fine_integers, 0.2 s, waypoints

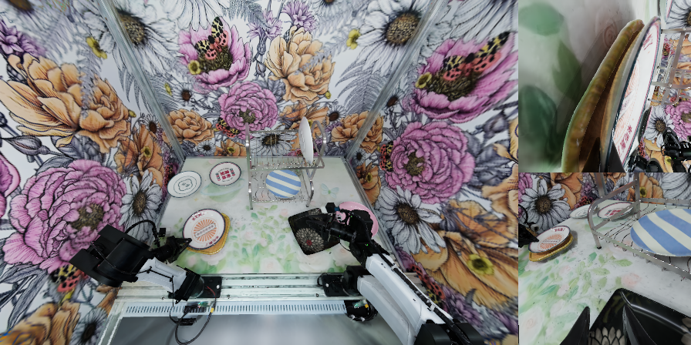R 222 -171 139, 52 80 -31, 76 -59 -25, 31. L 171 374 36, 59 -61 -53, 36 -39 85, 6. Camera -65 57 796, 65 -1 -76, -1 -100 0
22234,-17067,13949,-19603,-7466,-12361,3052,17055,37404,3568,20148,7902,4539,562

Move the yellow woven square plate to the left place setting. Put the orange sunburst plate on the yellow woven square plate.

21478,-21257,12649,-20760,-2844,-11097,3121,16398,36470,3427,20048,7917,3851,0
